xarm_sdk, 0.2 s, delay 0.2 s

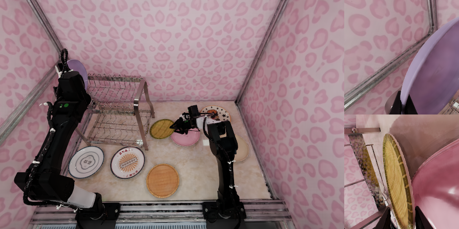R 455 -62 55, 14 81 -56, -20 -53 -82, 31. L 413 430 453, 60 79 -13, 73 -60 -33, 6. Camera -122 -60 890, 64 0 -77, -1 -100 -1
right.set_servo_cartesian([455.1, -62.0, 55.3, -124.5, 5.4, -13.1])
right.set_gripper_position(283)
left.set_servo_cartesian([413.0, 429.9, 452.6, -112.0, -69.3, -16.2])
left.set_gripper_position(55)

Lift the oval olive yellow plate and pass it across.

right.set_servo_cartesian([458.1, -63.2, 51.8, -125.3, 5.0, -14.3])
right.set_gripper_position(250)
left.set_servo_cartesian([411.5, 432.7, 434.2, -120.6, -69.1, -7.4])
left.set_gripper_position(0)
